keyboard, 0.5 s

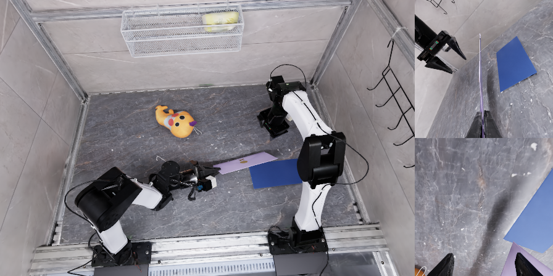R 223 828 521, -9 100 2, 48 6 -88, 62. L 21 831 361, 94 13 32, 15 68 -72, 1. Camera 958, -1 86 51, 100 2 0

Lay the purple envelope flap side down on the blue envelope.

R> d44 r10 w28 i7 q3 l2 L> d62 f4 w17 k51 q2 l12 x1
